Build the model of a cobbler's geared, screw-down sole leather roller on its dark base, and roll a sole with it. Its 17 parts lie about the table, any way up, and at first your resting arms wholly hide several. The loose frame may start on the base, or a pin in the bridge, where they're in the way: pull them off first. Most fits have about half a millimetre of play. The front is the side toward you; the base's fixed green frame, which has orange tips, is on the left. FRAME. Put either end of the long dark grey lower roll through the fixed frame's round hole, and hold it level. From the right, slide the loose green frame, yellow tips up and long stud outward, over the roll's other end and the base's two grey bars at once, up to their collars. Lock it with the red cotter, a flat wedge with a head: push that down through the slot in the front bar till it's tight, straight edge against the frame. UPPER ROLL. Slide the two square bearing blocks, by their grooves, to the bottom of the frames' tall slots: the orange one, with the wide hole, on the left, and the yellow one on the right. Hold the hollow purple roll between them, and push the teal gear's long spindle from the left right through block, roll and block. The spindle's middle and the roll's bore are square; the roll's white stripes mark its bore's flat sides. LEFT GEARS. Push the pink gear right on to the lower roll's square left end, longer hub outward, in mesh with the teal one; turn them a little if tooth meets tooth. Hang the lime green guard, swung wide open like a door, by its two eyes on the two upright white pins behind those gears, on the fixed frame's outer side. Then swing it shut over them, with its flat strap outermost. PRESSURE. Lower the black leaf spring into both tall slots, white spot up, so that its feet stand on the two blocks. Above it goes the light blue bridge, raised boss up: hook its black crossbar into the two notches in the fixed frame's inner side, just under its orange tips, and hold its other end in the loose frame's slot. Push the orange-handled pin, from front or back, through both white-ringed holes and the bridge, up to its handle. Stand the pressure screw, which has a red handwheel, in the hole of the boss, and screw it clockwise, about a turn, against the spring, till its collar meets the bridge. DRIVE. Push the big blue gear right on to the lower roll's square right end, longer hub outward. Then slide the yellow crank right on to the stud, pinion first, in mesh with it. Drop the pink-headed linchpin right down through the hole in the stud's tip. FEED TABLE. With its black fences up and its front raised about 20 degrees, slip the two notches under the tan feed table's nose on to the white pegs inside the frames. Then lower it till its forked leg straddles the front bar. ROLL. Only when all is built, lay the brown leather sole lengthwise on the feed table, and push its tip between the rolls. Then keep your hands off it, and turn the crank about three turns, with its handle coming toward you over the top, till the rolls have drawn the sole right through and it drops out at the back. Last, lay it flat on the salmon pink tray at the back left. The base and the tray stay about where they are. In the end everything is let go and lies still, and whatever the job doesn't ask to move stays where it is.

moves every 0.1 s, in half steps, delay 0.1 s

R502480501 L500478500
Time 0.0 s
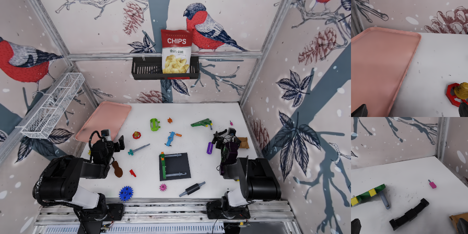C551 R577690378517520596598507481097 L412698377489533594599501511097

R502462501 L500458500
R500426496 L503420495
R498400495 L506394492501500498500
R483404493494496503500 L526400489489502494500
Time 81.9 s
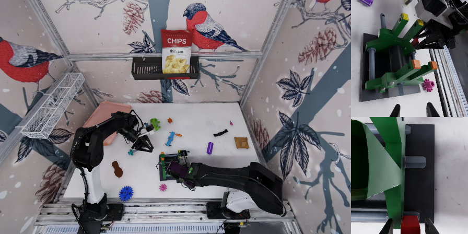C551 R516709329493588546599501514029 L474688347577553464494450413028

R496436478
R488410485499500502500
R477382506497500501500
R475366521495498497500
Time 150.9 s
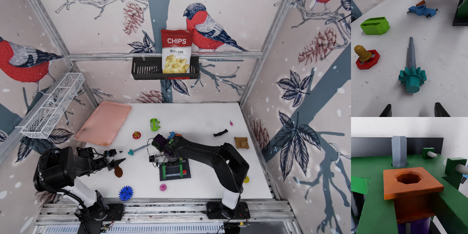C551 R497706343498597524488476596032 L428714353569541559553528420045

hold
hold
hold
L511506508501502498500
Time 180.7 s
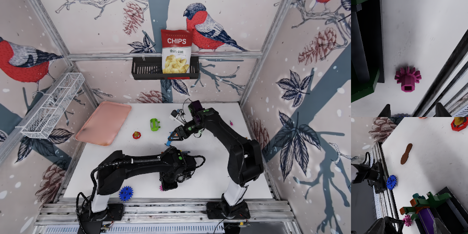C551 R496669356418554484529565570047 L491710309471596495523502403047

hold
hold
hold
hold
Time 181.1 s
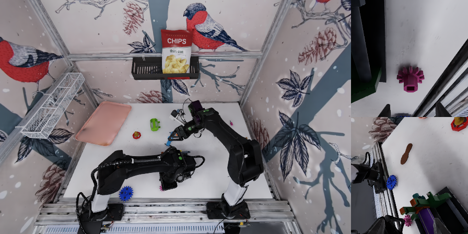C551 R496669356418554484529565571047 L490710309470595496524503403047

L497514501498504499500
L492526503
L491530504
L495526504
L503522504500506496500
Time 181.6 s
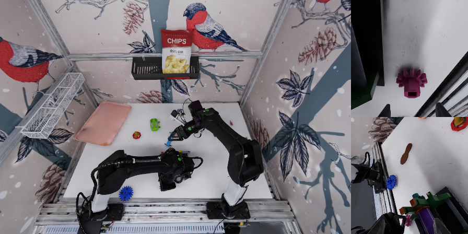C551 R496669356418554484529565571047 L488714309469595495524503403047

L504520502500506496500
L502520501500506496500
L502516501
L502516501
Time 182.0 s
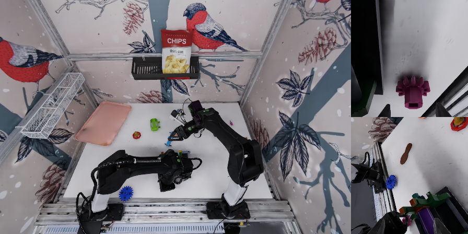C551 R496669356418555484529565571047 L487717309470595496523503403047

L504514502
L504510502
L504506502
L504502502
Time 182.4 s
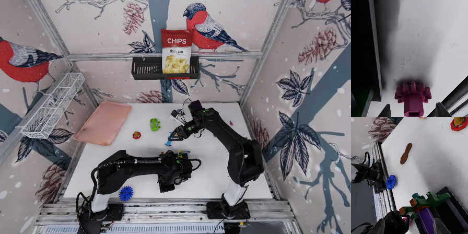C551 R496669356418555484529565571047 L487719309471595496523503403047

hold
hold
L500500500499502502487
L500500500500500500487
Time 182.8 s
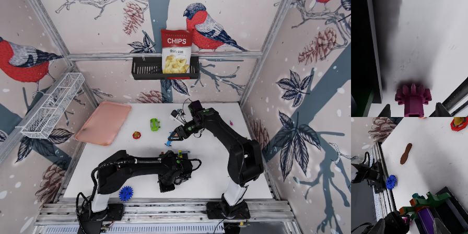C551 R496669356418555484529565571047 L487719309471596496522503402045

L500500500500500500493
hold
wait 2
L500498500500500500490
L500498500500500500490
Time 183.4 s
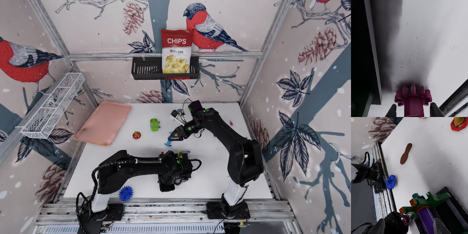C551 R496669356418555484529565571047 L487720309471595496521503402033

L500498500500500500494
hold
hold
hold
L500498500500500500475
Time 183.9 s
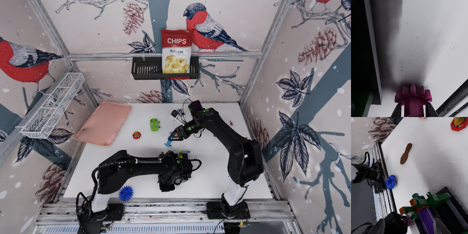C551 R496669356418555484529565571047 L487720309471595496521503402026

L500498500500500500475
L500498500500500500483
L500498500500500500483
L500498500500500500483
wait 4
L500468500
L500438500
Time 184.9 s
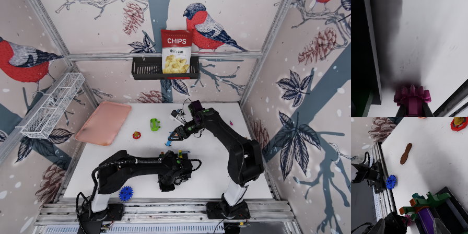C551 R496669356418555484529565571047 L487719309470595496521502402018

L499394497499496493490
L494362494499490486490
L484382483493478462490
L478418473486466445490
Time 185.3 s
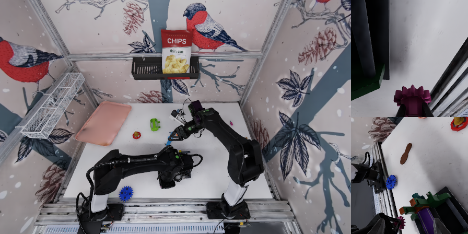C551 R496669356418555484529565571047 L488706310475597497523503403018

L475462462477460431490
L494488460477460420490
L516494461479464407490
L530490464483468400490
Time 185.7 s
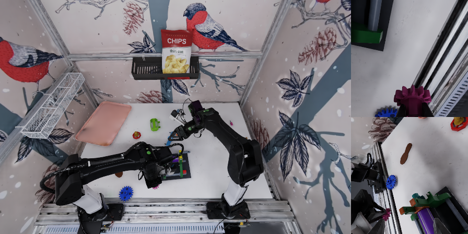C551 R496669356418555484529565571047 L478700305504599487540487410018

L536484470485476392490
L538482475485482391490
L536482487492492387490
L534478500497502385490
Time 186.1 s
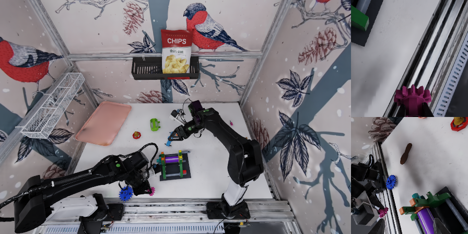C551 R496669356418555484529565571047 L474703299546587484545461419018

L531472548508508391490
L527462591519514399490
L519460632531516412490
L506474643537516425490
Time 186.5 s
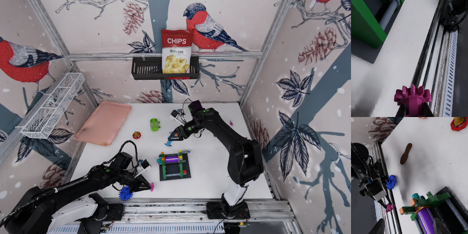C551 R496669356418555484529565571047 L473706308578561487534441427018

L492482643544512433490
L482484645552506435490
L490490605548506448490
L500492568540506458490
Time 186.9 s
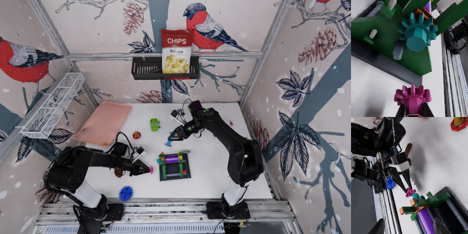C551 R496669356418555484529565571047 L469711331590542495524439424018

L522480532535508469490
L534474518527510474490
L536472505519510481490
L537476499511510483490
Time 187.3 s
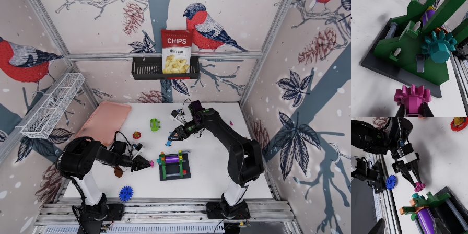C551 R496669356418555484529565571047 L470713338594534499519447417018

L525478495507508486490
L515482492505506487490
L509484491504506488490
L507486490504506488490
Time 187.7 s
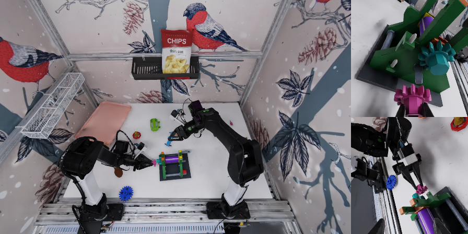C551 R496669356418555484529565571047 L472711339595532499517448416018

L508488489504506488490
L508488489503506490490
L508488489505506491490
L506488494506506494490
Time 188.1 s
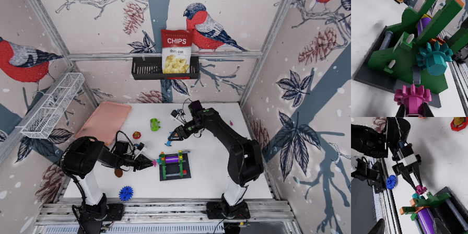C551 R496669356418555484529565571047 L473711338595530499515448416018

L502492496505504496490
hold
hold
hold
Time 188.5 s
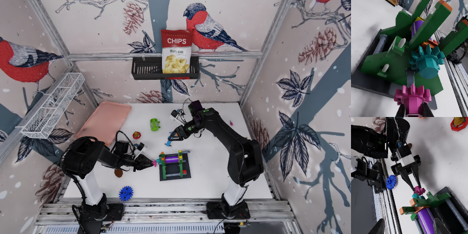C551 R496669356418555484529565571047 L473710338596527497512448415018

hold
L501502503488500501490
L504504502473500499490
L507504504460502499490
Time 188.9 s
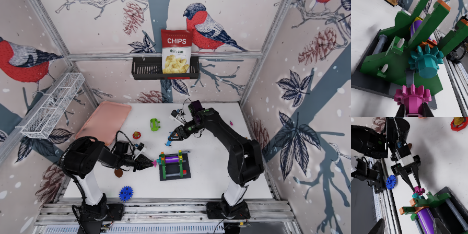C551 R496669356418555484529565571047 L474710338596527497512448415018

L507504504454502498490
L506502501462500498490
L505502496473500499490
L503502495482500500490
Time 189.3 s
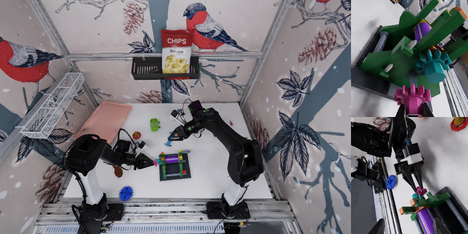C551 R496669356418555484529565571047 L474710339597525492510436424018

L502502496488500501490
L501502498490500502490
L500502500493500501490
L503502499488498501490
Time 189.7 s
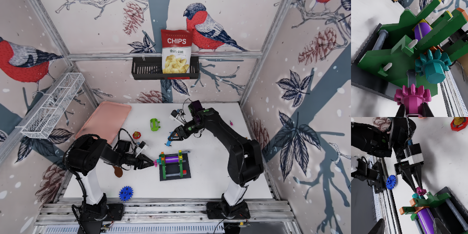C551 R496669356418555484529565571047 L474710338597524491510433427018

L507502499488498501490
L509502500491498500490
L509500500
L509502500
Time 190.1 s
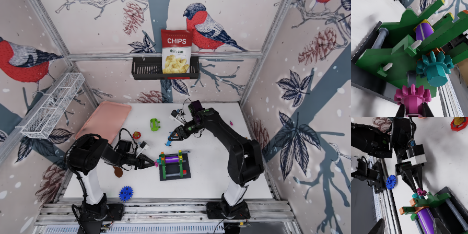C551 R496669356418555484529565571047 L476710338597524490511429431018

L510500503
L508502502
L505502503
hold
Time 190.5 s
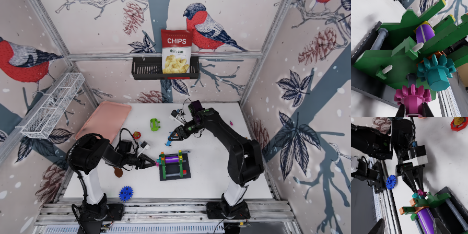C551 R496669356418555484529565571047 L477710338597523490510427432018

hold
hold
L506502501512500502490
L512502502516500504490
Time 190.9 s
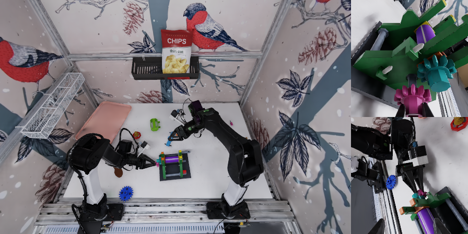C551 R496669356418555484529565571047 L477710338597523490511427432018

L514500503516500504490
L512500502512500502490
L506500501508498502490
L508500502
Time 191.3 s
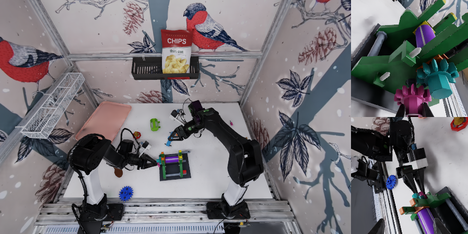C551 R496669356418555484529565571047 L479710338596525491511431428018

L512500502
L512500502
L512500502
L510500503
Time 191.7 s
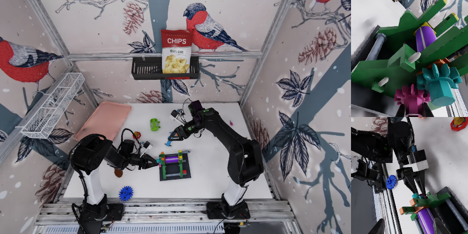C551 R496669356418555484529565571047 L481710338596525491511432427018

L512500502
L512500502
L510500503
L510500503
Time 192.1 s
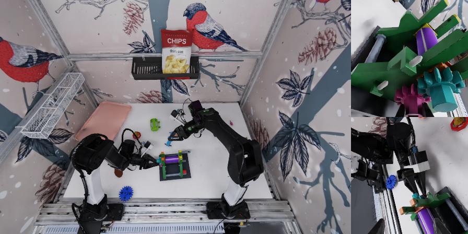C551 R496669356418555484529565571047 L482710339596525492512432428018

L500500500500500500490
hold
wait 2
L500500500500500500514
L500500500500500500514
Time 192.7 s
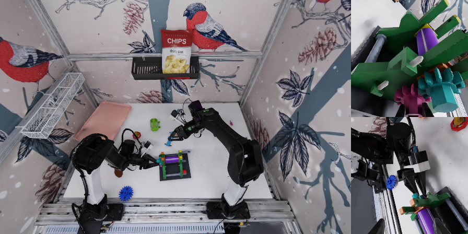C551 R496669356418555484529565571047 L482710339597525492512431428019

L500500500500500500512
hold
L491500504
L484498505
L478498504
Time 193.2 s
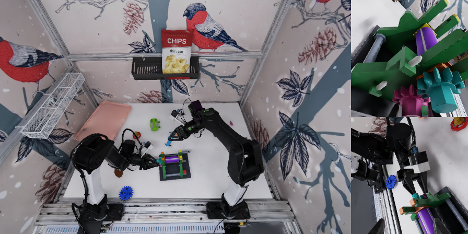C551 R496669356418555484529565571047 L482710338596525491511431428031

L474494507
L473490508
L475484509
L476482515506498501500
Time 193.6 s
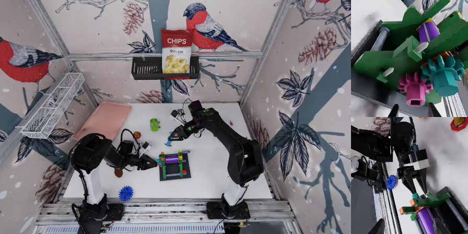C551 R496669356418555484529565571047 L478711338596525491512429430031

L479486518506496506500
L488492539506490519500
L499498558505484530500
L502504578506476540512
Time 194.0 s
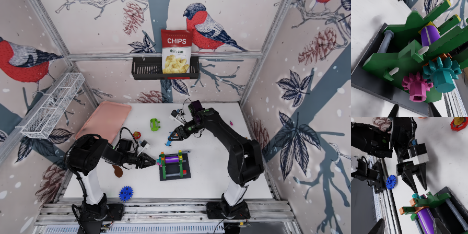C551 R496669356418555484529565571047 L476710341596528493515431429031

L503508585504472548512
L501506589504466552516
L500502595503460554510
L491494604506450557516
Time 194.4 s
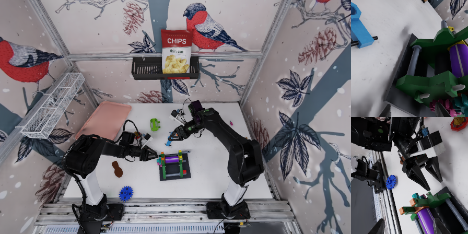C551 R496669356418555484529565571047 L478711354589546504536439429049

L484488611508442558512
L473480624513432561519
L465476631517424561513
L456478635522416557513
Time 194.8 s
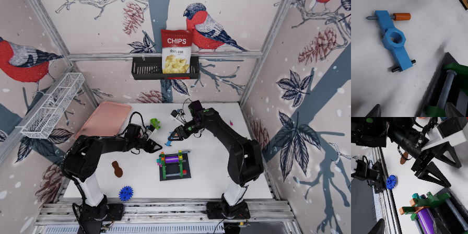C551 R496669356418555484529565571047 L480710369570566525564455438071

L448480633527410552507
L442490628531406548500
L438504621534404543500
L438506610539404537500
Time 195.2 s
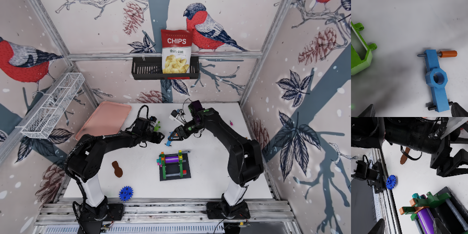C551 R496669356418555484529565571047 L478708387539575554590480461081

L437494602547404531500
L441478595553410524500
L445466586554418517500
L446476580545436510500
